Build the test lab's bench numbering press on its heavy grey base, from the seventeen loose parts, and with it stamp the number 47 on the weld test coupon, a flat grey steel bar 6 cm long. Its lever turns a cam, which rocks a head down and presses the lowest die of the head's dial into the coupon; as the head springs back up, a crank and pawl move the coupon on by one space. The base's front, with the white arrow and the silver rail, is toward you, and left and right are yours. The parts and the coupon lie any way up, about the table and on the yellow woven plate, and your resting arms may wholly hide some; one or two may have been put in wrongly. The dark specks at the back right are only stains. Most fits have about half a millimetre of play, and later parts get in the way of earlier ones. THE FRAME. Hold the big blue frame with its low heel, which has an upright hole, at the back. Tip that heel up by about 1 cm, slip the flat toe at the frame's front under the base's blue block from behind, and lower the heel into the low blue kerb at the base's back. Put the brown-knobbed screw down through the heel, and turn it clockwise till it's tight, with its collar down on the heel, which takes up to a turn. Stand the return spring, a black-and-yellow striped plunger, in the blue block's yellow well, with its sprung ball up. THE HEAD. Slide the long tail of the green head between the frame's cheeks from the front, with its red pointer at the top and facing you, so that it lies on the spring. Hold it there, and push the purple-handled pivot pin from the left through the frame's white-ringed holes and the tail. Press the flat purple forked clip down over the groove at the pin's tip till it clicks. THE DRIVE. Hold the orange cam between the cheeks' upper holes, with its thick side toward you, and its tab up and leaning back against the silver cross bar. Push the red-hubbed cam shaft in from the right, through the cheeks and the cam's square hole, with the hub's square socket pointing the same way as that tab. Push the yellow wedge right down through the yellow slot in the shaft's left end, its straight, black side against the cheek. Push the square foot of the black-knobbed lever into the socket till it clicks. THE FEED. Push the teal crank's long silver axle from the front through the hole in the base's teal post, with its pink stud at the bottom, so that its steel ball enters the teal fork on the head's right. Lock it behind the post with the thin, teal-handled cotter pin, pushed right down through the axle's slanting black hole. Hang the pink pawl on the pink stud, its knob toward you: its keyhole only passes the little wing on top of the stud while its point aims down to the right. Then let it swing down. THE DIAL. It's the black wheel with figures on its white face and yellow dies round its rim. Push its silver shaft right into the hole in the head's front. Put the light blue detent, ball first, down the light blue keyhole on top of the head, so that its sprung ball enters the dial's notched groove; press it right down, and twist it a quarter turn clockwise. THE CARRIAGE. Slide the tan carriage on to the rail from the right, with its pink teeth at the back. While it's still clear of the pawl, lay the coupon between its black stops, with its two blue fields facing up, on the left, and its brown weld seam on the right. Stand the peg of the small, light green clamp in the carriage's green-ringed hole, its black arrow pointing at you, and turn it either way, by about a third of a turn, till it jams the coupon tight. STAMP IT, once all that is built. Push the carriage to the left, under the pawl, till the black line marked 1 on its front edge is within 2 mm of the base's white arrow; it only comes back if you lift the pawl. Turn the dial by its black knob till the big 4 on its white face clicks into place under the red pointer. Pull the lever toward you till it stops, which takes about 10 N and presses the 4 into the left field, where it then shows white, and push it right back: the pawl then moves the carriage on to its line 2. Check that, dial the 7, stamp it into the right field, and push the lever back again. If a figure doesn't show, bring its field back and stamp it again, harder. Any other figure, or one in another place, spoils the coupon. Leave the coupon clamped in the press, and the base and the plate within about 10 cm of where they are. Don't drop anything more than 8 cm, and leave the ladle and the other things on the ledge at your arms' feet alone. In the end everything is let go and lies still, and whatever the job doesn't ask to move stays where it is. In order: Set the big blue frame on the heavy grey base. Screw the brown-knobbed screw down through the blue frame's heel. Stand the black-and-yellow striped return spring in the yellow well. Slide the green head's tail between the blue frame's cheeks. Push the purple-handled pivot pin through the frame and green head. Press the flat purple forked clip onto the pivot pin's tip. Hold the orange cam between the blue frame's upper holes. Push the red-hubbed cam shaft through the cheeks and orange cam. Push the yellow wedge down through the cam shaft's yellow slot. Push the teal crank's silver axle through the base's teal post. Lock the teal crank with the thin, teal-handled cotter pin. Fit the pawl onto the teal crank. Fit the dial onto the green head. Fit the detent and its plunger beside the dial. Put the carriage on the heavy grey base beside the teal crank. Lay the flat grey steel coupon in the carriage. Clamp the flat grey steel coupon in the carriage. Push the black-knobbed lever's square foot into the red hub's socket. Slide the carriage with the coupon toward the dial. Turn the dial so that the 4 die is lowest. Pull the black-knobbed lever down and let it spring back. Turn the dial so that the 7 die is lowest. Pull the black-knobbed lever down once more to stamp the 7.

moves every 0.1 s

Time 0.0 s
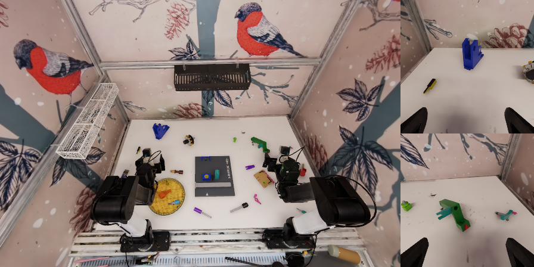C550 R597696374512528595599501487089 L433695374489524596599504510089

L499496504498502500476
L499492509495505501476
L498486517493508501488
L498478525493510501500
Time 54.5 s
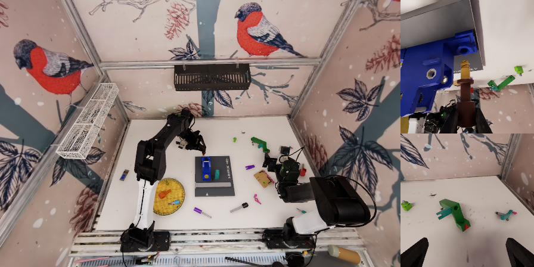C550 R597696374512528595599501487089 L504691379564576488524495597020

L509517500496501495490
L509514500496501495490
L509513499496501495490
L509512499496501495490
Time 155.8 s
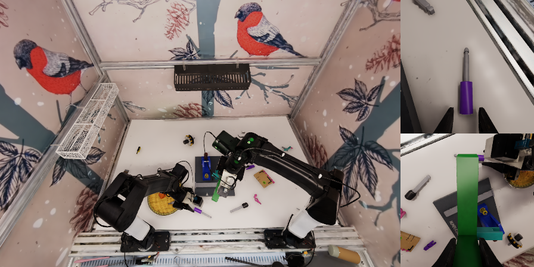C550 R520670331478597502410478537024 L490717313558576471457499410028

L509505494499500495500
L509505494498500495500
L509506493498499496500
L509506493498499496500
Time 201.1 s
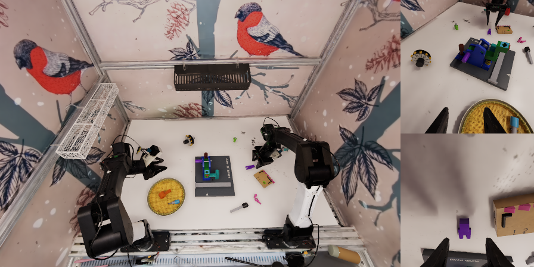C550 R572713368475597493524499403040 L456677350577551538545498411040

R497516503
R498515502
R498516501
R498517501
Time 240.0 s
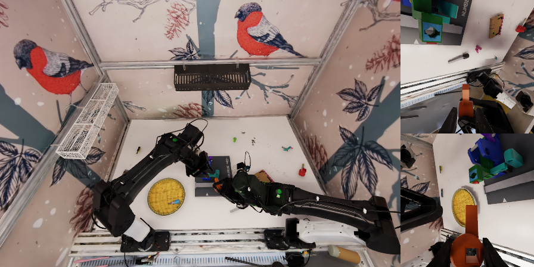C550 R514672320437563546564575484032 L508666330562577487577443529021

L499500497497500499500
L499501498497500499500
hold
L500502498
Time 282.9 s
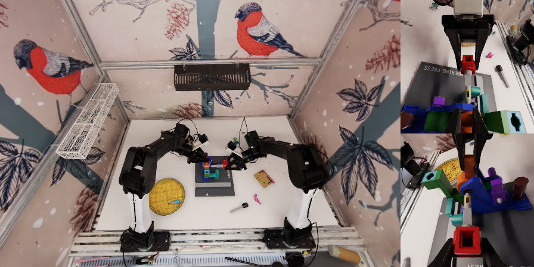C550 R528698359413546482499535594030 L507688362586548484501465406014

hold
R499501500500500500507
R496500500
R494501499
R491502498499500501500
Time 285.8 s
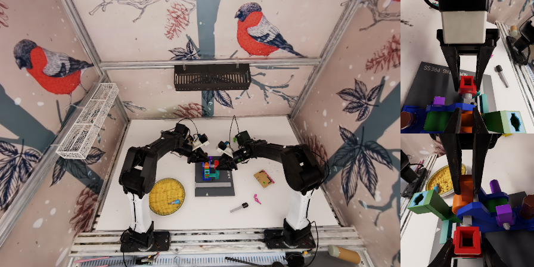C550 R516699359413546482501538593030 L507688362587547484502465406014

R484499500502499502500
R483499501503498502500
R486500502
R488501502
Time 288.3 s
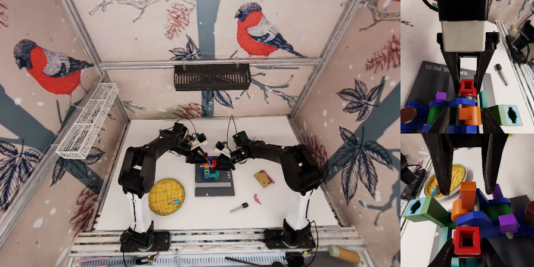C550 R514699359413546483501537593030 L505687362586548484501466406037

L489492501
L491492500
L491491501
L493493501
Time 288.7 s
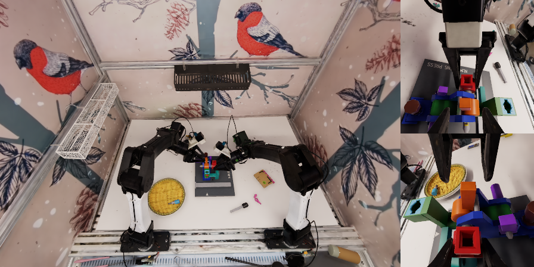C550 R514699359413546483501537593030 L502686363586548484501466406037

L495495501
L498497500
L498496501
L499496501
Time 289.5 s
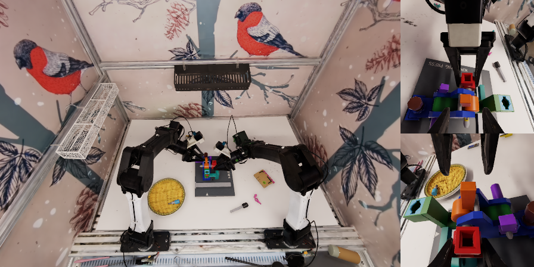C550 R514699359413546483501537593030 L501685363586548484501466406037

hold
L501498500
L501498500
L501498500
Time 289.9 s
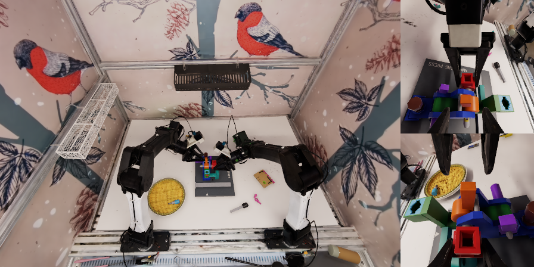C550 R514699359413546483501537593030 L501685363586548484501466406037

hold
hold
R497500499501498501500
R494500498503497502500
R494500498503497502500
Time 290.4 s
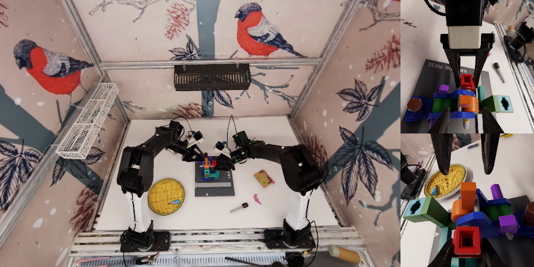C550 R514699359413546483501537593030 L501684363587547483501466406037

R492499499503497502500
R489498499502497502500
R489498500502497502500
R489498499502497502500
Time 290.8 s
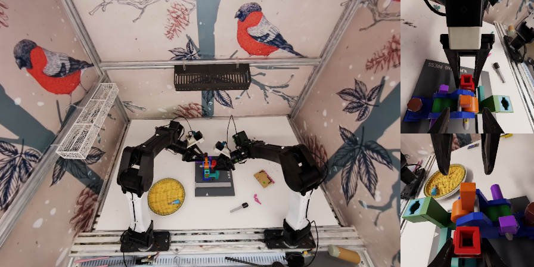C550 R513699359413546483501536593030 L501684363587547483501466406037

R489498500502497502500
R490498500502497502500
R490498499502497502500
R490498500502497502500
R490498500502497502500
R489498499502497502500
R489498499502497502500
R492497501502497501500
R494496503503496500500
R494497503502496501500
R494499504502496502500
R494500502503497504500
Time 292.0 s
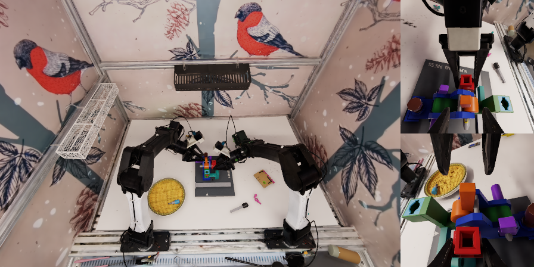C550 R513699359414547482500536593030 L501684363587547483501466406037

R494502501502499504500
R494500499502500503500
R496499497502501502500
R498497498501501500500
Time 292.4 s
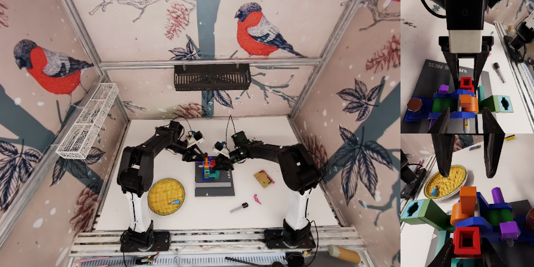C550 R512699359412545482499534594030 L501684363587547483501466406037

R499495498501501498500
R499495500500499498500
R499495502500498498500
R499495502500498498500
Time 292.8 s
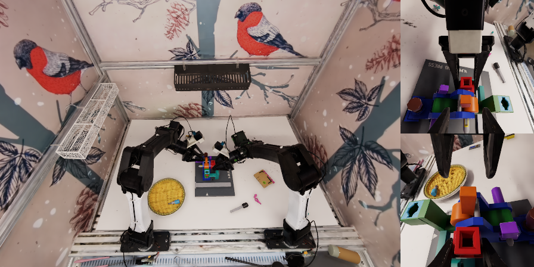C550 R512699359413546482499535594030 L501684363587547483501466406037

R499496502
R498496501
R498496502
R498496502
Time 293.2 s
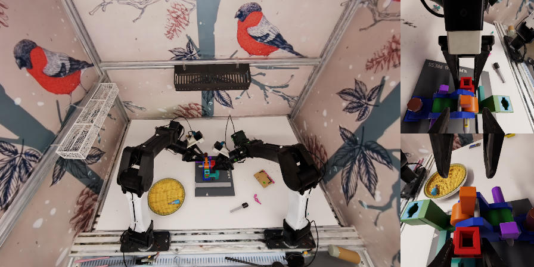C550 R512699359414547481499536593030 L501684363587547483501466406037

R499496502
R498496502
R499496501
R499496502
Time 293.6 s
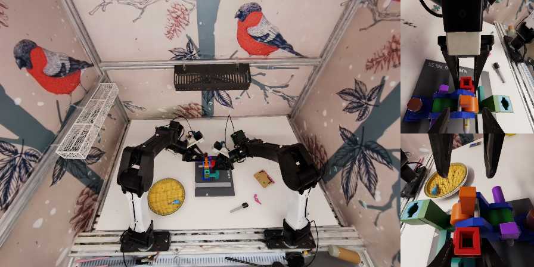C550 R512699359414547481499536593030 L501684363587547483501466406037

R499496502
R496496501502501503500
R493496501502501504500
R493497501502501504500
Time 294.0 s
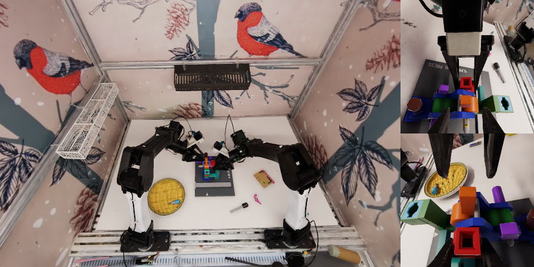C550 R512699359414548480499536593030 L501684363587547483501466406037

R493497501502501504500
R500500500500500500500
hold
hold
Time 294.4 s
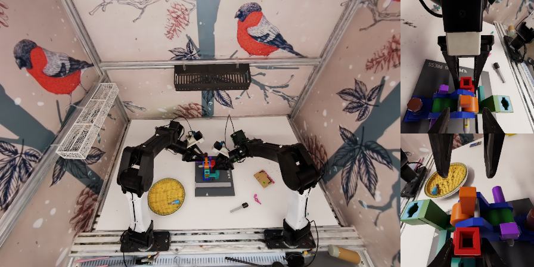C550 R512699359414547480499536593030 L501684363587547483501466406037

hold
R500500500500500500490 L489503505501493503489
L478505510502487507489
R500500500500500500518 L465508514503481510494
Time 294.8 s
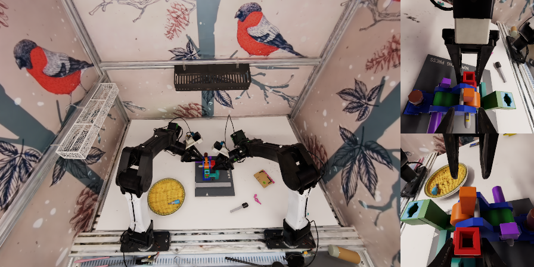C550 R512699359414547480498536593032 L498687363586549487507463408027

R500500500500500500518 L458505520507477512500
R506498501499501500513 L456504523509476513500
R516500501498502498500 L456507524509476513500
R516500501498502498500 L468506520507482511500
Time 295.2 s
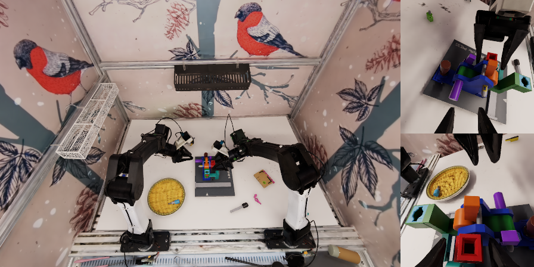C550 R511697359413545480496534594047 L485689368582557507531467411027

R520497502497502497500 L466508520507482510500
R522495502497502497500 L463508520507481511500
R520495501497502497500 L466505517506483509500
R529491500499505497500 L465503519507483509500
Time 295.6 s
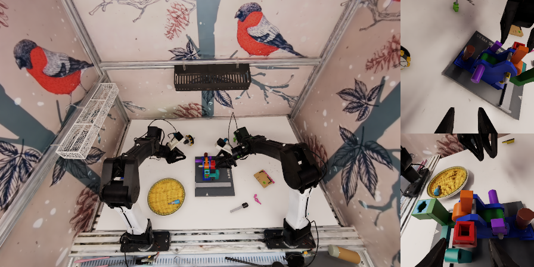C550 R516695362413545480496534594047 L475693371575563520547471417027

R538486499502508497500 L466503519508483509500
R542482499504510497500 L465505517507483509500
R546484496504511496500 L462505518507482510500
R546489493503512495500 L461504520507481510500
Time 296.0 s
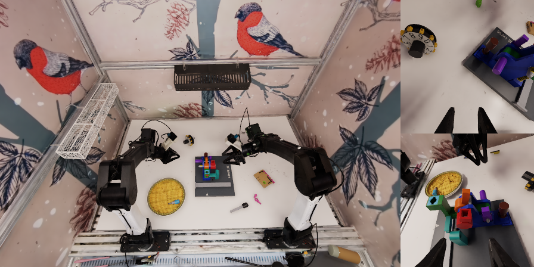C550 R526686364411544492504525597047 L466696374567567531560475424027

R546495491502512494500 L461503519508481510500
R548497489502513493500 L460503519508481509500
R548498488503514493500 L460502520508480509500
R547501487502514492500 L461501520508481509500
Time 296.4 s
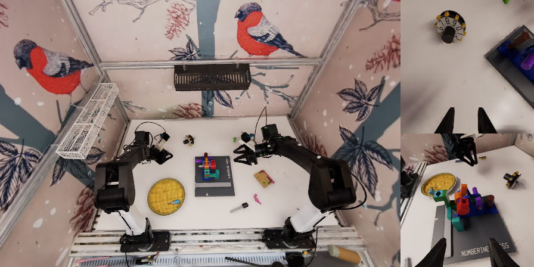C550 R539679362410544506515517597047 L455700377557571542574479435027

R548504485503515491500 L460501520508480509500
R548507484503516490500 L458500520509479509500
R546510482502516490500 L459500519509480509500
R545512480502517490500 L458499520509479510500
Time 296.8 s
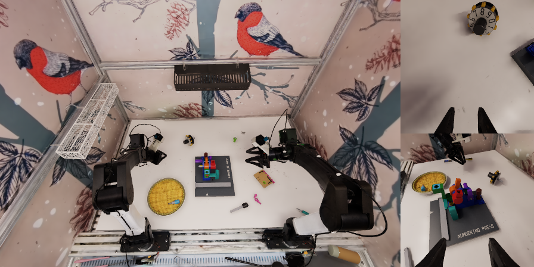C550 R552674359413544523528506596047 L445704380545573552584484449027

R545514478502517490500 L456498521509478510500
R540517479500516490500 L460497519509480509500
R527518486497511491500 L456500519509477509500
R515521491494507493500 L453502519509475509500
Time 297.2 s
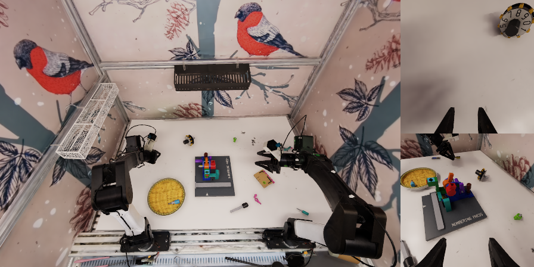C550 R561671355418545536539496592047 L436706383531573561593490464027

R510524494492505494500 L447504520508475509500
R509524494491506495500 L444506521508476509500
R509524494491506495500 L453506518507481508500
R509524494491506495500 L454505516506487506500
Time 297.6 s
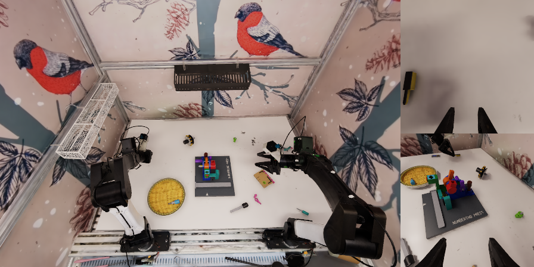C550 R562674354419547536539498592047 L423709386517573566598495481027

R508519496493505496500 L455502516506492506500
R506511498495504497500 L455501516506494505500
R504505499497502498500 L462497518507497505500
R502502500 L475492517508500505500
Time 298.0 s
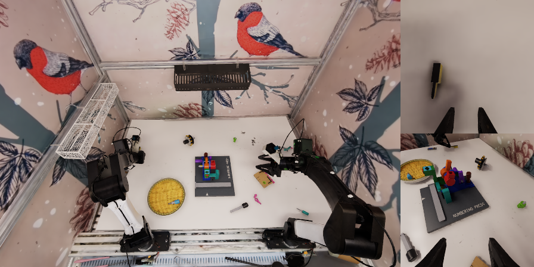C550 R564677353422552536542501591047 L412713387512574566599495488027

L479491515507501505500
L481491513507501505500
L480492513506500505500
L481494511506500505500
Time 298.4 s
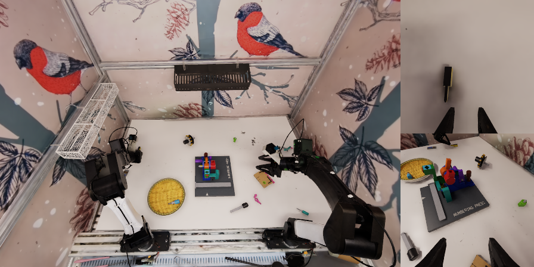C550 R564678353422552536543501591047 L408713389512573568599496487027

L483495510505500505500
L484495509505500504500
L483494510505500504500
L484494510505500504500
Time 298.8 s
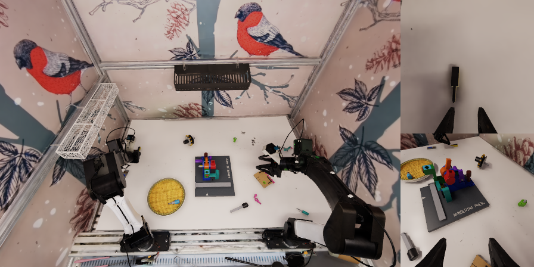C550 R564678353422552536543501590047 L405713389512572568599496487027

L487494509504500504500
R499498501 L490494508504500504500
R499498501 L492494507504500504500
R499498501 L492495506503499504500
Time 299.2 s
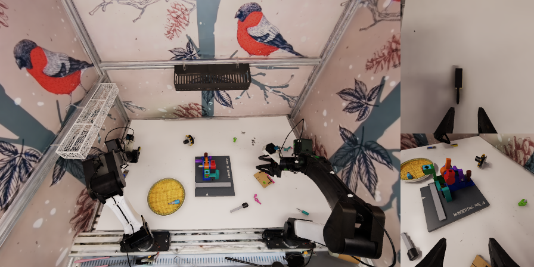C550 R564678353422552536543501590047 L404713389512572569599497486027

R500498501 L492495506503499504500
R499498501 L492495506503499504500
L492495506503499504500
L493495506503499503500
L494497505502499503500
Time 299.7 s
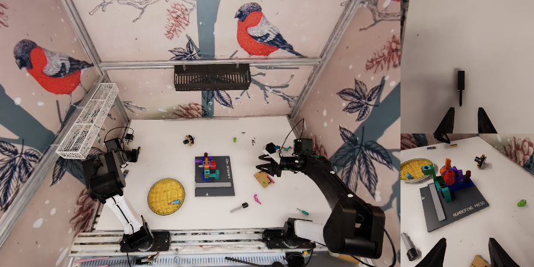C550 R564678353422552536543501590047 L403712390511571570599498486027

L496498503502499502500
L497499501
hold
hold
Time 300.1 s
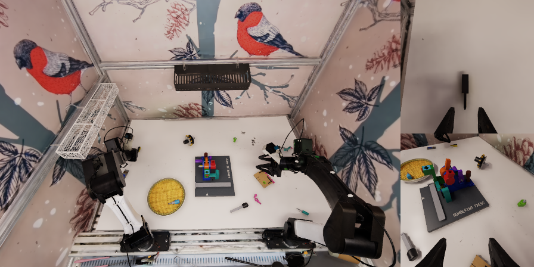C550 R564678353422552536543501590047 L402711392509569571599500487027

L501502498
L501502498
L501502498
L501502498
L501502498
L501502498
L501502498
L501502498
L502502498
L501502499
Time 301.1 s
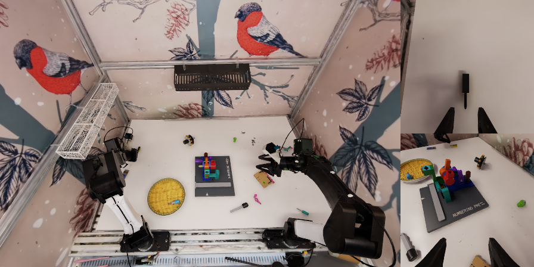C550 R564677353422552536543501590047 L402712391509570571599500487027

hold
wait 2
L501507506
L501513510
L500515514
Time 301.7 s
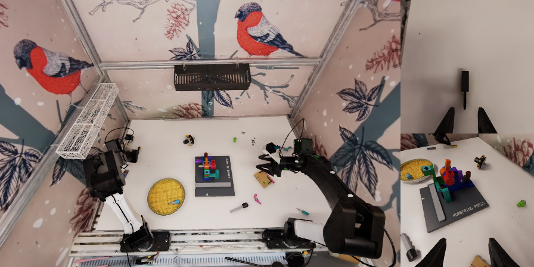C550 R564677353422552536543501590047 L402714391510570570599500487027

L499507514
L498498518503500502500
L499493520505500502500
L500495520504500502500
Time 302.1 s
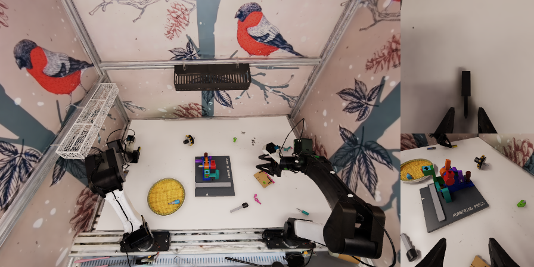C550 R564677353422552536543501590047 L401719393510571569599499487027

L500498517503499501500
L500498515
L499497516503499501500
L500498516
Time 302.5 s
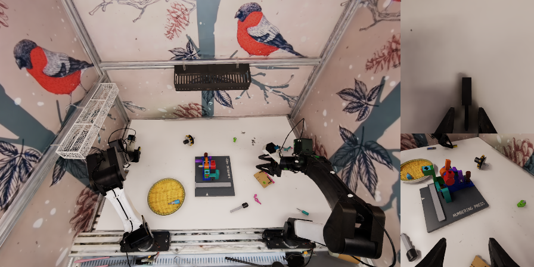C550 R564677353422552536543501590047 L401720395509571570599500487027

L501499514
L501499511
L501499508
L501499507
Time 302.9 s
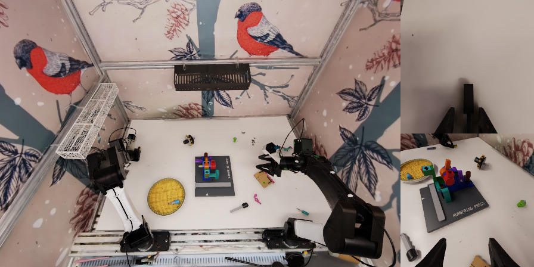C550 R564677353422552536543501590047 L401720397509570571599501487027

L502499506
L502499506
L502499505
L501499503
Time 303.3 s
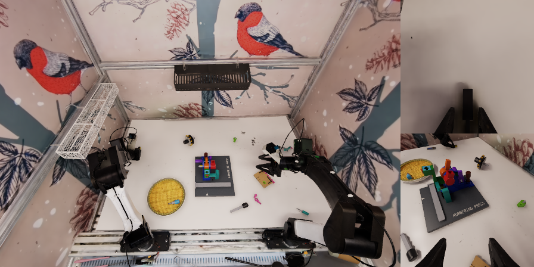C550 R564677353422552536543501590047 L402720398509570571599501487027

hold
hold
hold
L500499500500500500474
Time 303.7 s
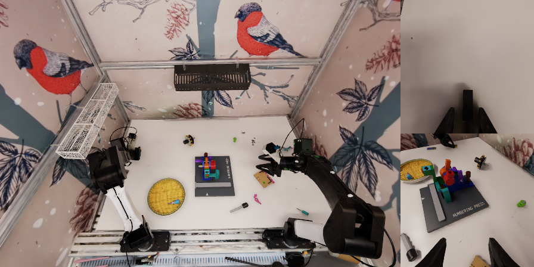C550 R564677353422552536543501590047 L402720399509570571599501487027

L500499500500500500474
L500499500500500500490
L500499500500501500491
L500499500500500500491
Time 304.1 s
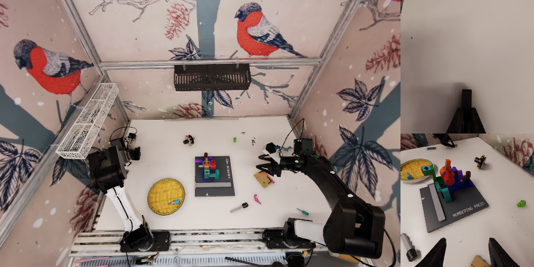C550 R564677353422552536543501590047 L402720399509570571599501488010

L500491499
L500483499
L500475499
L499467499
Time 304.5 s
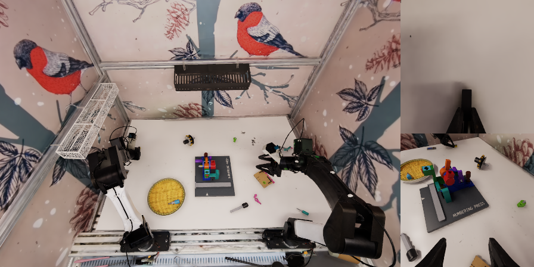C550 R564677353422552536543501590047 L402720398509571569599499488010

L499468499
L498470502503501501491
L499478501503501501491
L499482501503501501491
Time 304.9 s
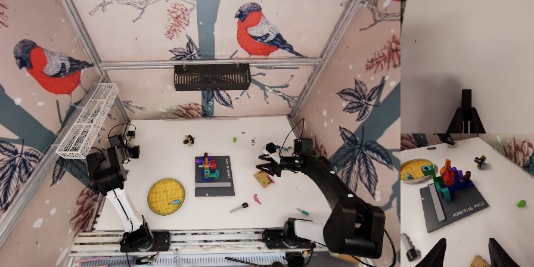C550 R564677353422552536543501590047 L402716398510572569599499488010

L500483501503501501491
L500482502504501502491
L500483502504501502491
L500487502504501501491
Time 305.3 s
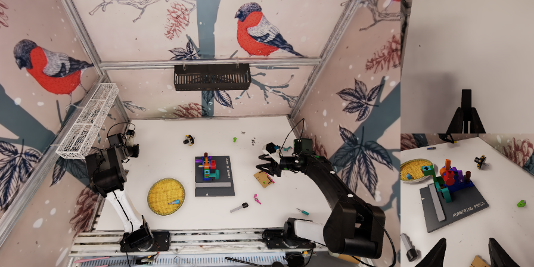C550 R564677353422552536543501590047 L402713398509571570599500488010

L500495501
L501502500
L502503499
L501503499
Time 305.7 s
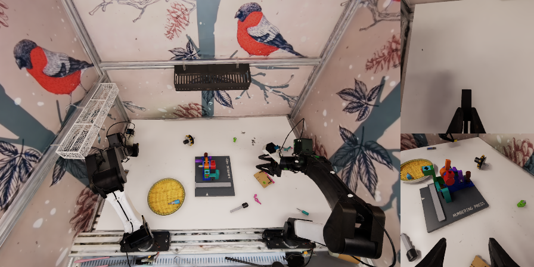C550 R564677353422552536543501590047 L402711399509570571599500487010

L501503499
L501503499
L500504499
L500503499
